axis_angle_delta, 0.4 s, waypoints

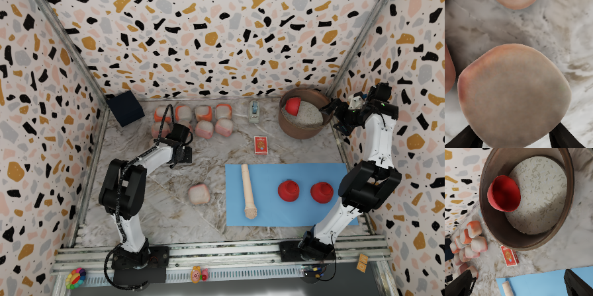R 450 -421 224, 56 33 -76, -41 -69 -60, 93. L 398 175 32, 34 0 -94, -1 -100 0, 61. Camera -89 21 978, 49 -3 -87, -4 -100 1

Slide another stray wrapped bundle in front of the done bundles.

right position: 5.9 1.4 1.0; rotation: 0.96 -0.29 0.01 12.6; gripper: 9.4
left position: 1.7 0.0 -0.2; rotation: 0.27 0.50 0.82 0.5; gripper: 6.0
